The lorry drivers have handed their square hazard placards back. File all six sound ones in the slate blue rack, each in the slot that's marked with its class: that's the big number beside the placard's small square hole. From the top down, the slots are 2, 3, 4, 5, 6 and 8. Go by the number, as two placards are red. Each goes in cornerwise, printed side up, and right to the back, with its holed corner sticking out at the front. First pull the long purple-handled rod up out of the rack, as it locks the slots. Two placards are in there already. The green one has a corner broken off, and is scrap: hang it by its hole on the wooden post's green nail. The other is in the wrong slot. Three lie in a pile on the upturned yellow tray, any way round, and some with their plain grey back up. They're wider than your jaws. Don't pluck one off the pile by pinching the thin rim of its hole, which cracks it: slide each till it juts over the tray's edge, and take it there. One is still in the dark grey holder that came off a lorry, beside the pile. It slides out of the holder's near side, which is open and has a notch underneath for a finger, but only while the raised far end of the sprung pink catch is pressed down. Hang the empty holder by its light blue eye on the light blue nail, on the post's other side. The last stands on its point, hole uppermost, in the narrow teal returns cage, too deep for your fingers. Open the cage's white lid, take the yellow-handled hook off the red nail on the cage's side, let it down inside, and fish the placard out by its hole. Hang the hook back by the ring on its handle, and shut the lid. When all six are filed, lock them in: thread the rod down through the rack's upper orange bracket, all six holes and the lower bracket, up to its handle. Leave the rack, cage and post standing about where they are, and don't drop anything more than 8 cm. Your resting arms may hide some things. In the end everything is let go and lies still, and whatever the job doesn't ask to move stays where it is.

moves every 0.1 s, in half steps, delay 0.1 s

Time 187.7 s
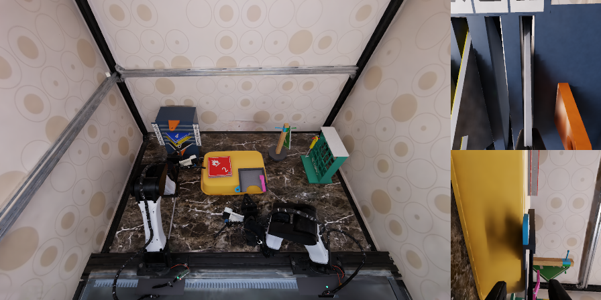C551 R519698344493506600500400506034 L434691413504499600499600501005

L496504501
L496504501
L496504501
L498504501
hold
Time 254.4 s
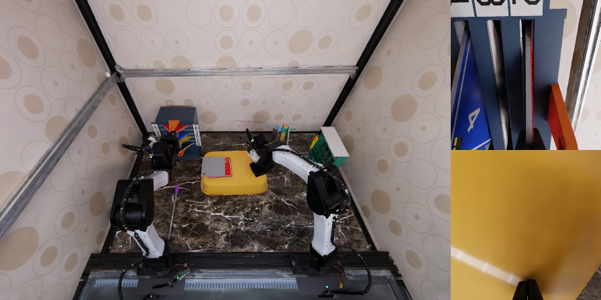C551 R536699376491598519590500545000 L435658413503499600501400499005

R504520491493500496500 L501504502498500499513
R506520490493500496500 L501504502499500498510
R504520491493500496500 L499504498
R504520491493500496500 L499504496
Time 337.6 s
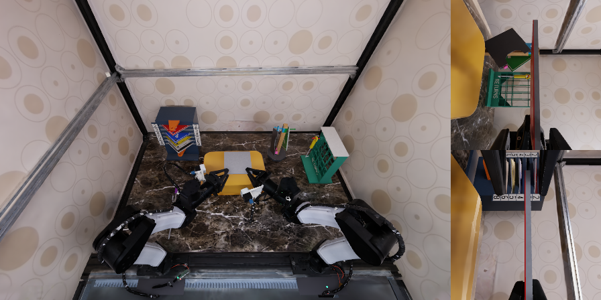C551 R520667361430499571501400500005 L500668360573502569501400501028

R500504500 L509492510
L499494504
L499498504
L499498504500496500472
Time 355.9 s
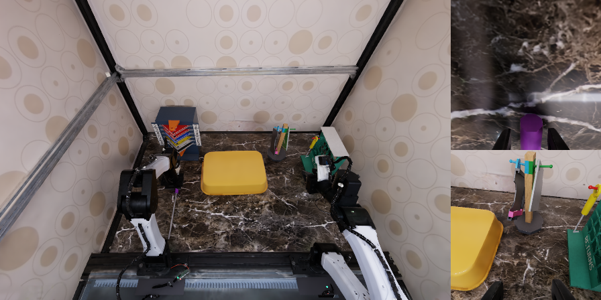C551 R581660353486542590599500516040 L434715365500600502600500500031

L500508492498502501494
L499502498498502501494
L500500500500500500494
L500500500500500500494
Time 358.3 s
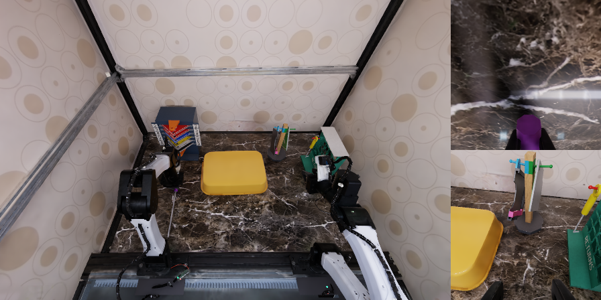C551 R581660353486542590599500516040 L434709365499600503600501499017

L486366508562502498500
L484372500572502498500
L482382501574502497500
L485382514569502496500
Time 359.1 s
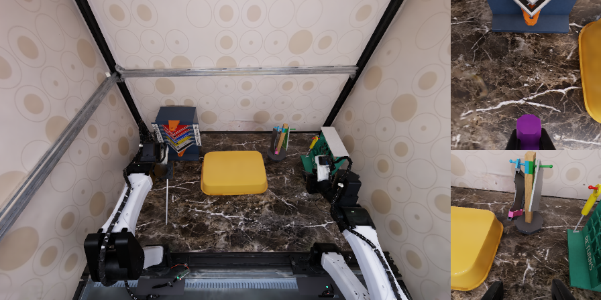C551 R581660353486542590599500516040 L432670366500581559600500499017

L509330551555502498500
L512320553557502497500
L515318548557502497500
L514322544555500496500
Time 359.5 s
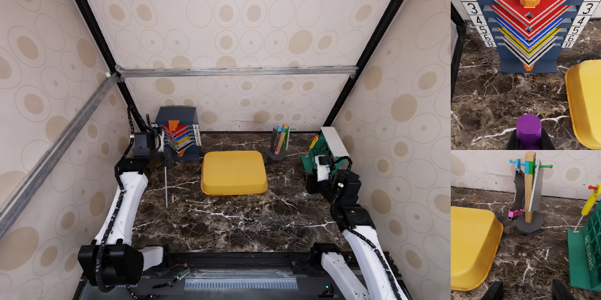C551 R581660353486542590599500516040 L434647374501565576600501497017

L514324544555500496500
L510326545553498496500
L510330547553498498500
L508330545553498498500
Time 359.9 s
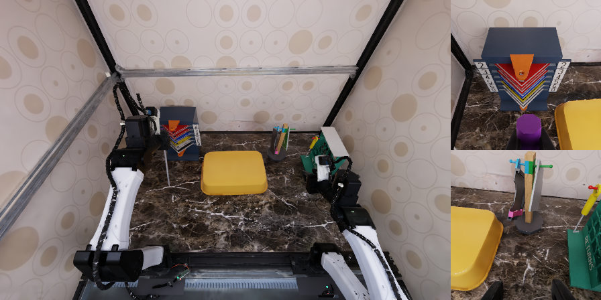C551 R581660353486542590599500516040 L437623381504546589600500496017

L507326544555498498500
L505326544555498498500
L505328544555498498500
L498348556553498496500
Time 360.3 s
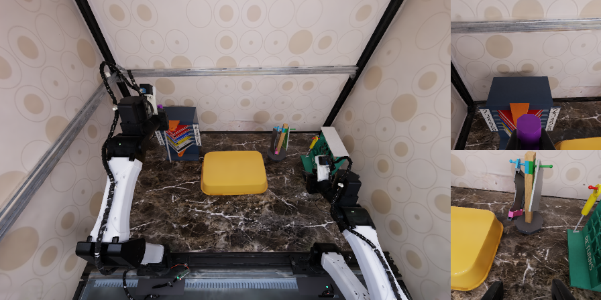C551 R581660353486542590599500516040 L439600389505525597600500495017

L493366568551498497500
L482410588543498499500
L471444603537500499500
L467466587527498499500
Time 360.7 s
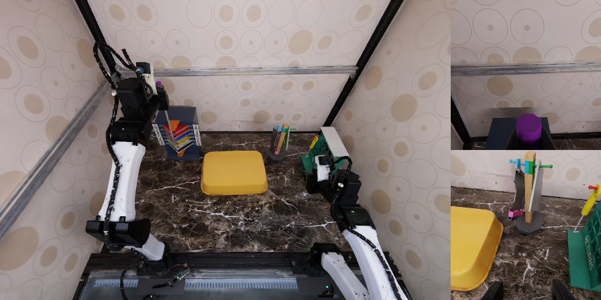C551 R581660353486542590599500516040 L439590403504509599600500495017

L469470564523500500500
L484456525523502500500
L491440498525502500500
L493434487525502500500
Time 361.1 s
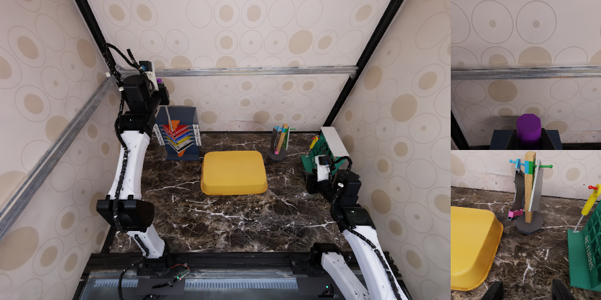C551 R581660353486542590599500516040 L436594413504510599600500496017

L493434489525502500500
L493434487525500500500
L493436487523500500500
L493446489521500501500
L492460492515500500500
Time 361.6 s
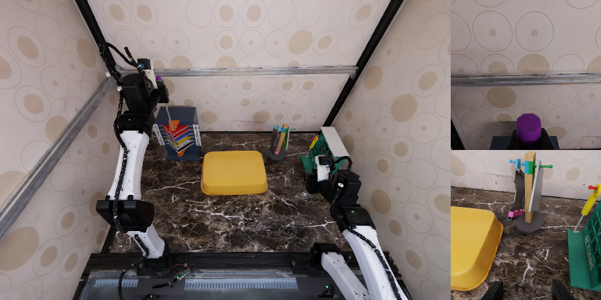C551 R581660353486542590599500516040 L435589412504504600600500496017

L496476493509500502500
L500488494
L503496495
L503500495
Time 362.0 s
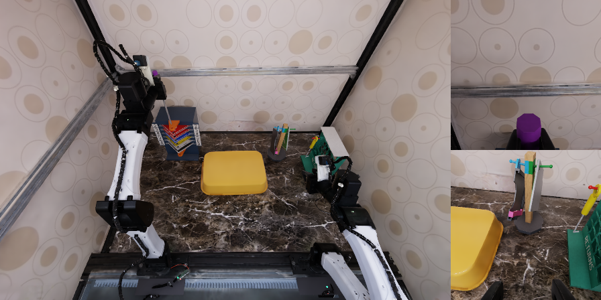C551 R581660353486542590599500516040 L435586412504499600600500496017

L503500495
L503500495
L501500496
L501502498
L501504498
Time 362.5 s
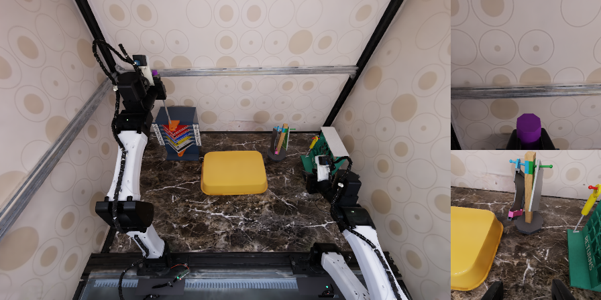C551 R581660353486542590599500516040 L435585411504499600600501496017

L502506499
L500506500
L500506500
L501506502
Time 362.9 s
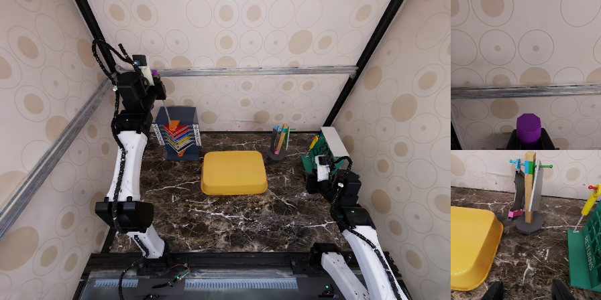C551 R581660353486542590599500516040 L435586411504499600600501496017

L501504502
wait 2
L500510500
L500518500
L501518502
L499512504
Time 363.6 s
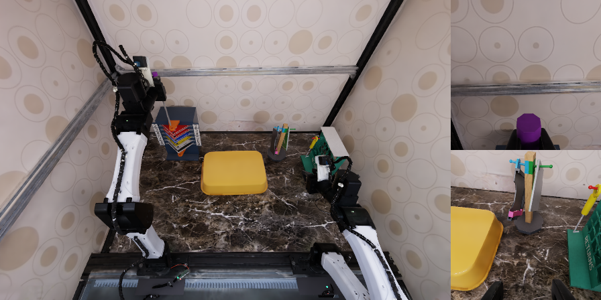C551 R581660353486542590599500516040 L435588410504501600600501496017

L500510506
L500514506
L500518506
L500518506
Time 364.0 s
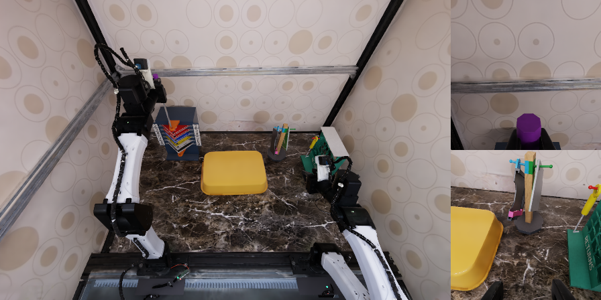C551 R581660353486542590599500516040 L435589411504501600600501496017

L499518504
L501518504
L500522506
L500530508
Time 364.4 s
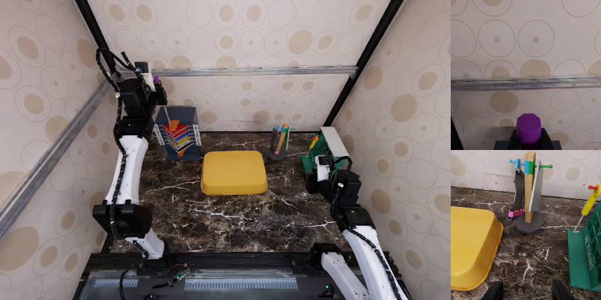C551 R581660353486542590599500516040 L435591410504499600600501496017

L499530513
L499528513
L499526513
L499524513
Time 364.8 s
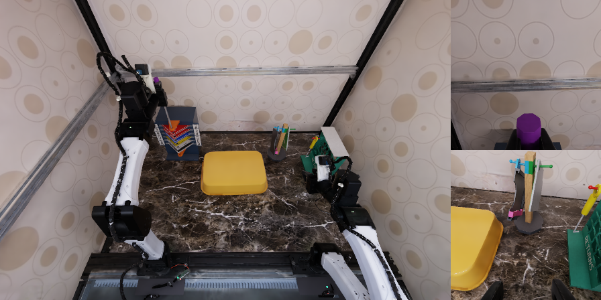C551 R581660353486542590599500516040 L435591410504498600600501496017

L499524513
L499524513
L501522510
L501518510
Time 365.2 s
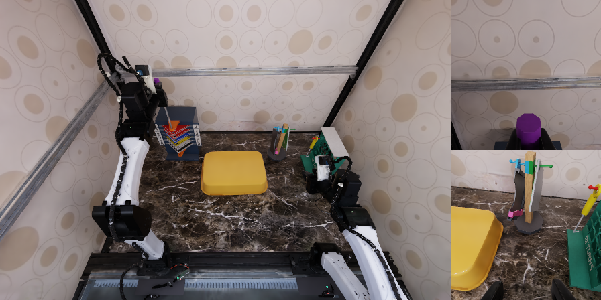C551 R581660353486542590599500516040 L435593410504499600600501496017

L500512508
L500510506
L500508506
L500508506
L500508506
L499508504
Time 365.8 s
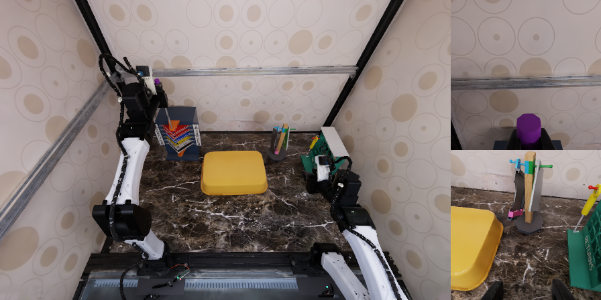C551 R581660353486542590599500516040 L435594411504499600600501496017

L499504502
hold
hold
hold
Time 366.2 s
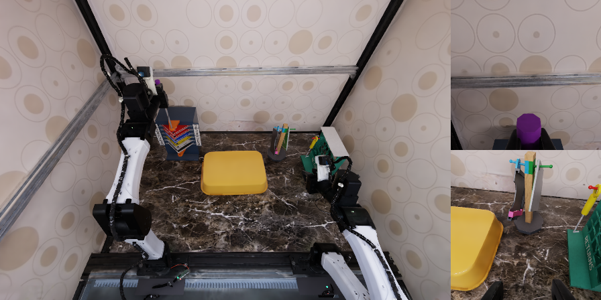C551 R581660353486542590599500516040 L435595411504500600600501496017

L500510500502500499509
L500520500
L499532498
L499522490508500498500
L500508484512500499500
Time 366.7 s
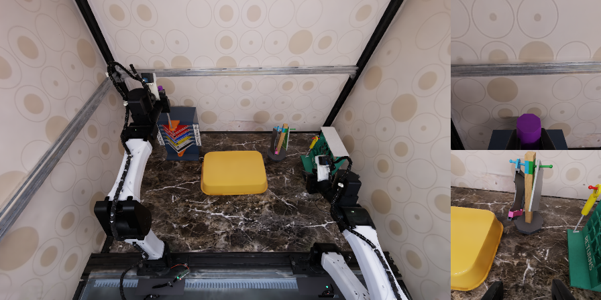C551 R581660353486542590599500516040 L434606414504506600600500496017

L500492477518500499500
L502486475518500499500
L500490475516500498500
L501476479514500498500
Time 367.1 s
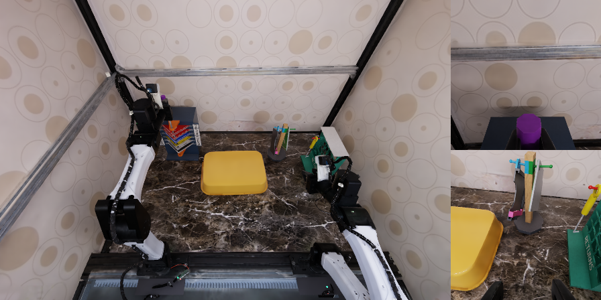C551 R581660353486542590599500516040 L434614413504506600600500496017

L499466482514500498500
L499458482514500498500
L499458482514500498500
L499460482512500499500
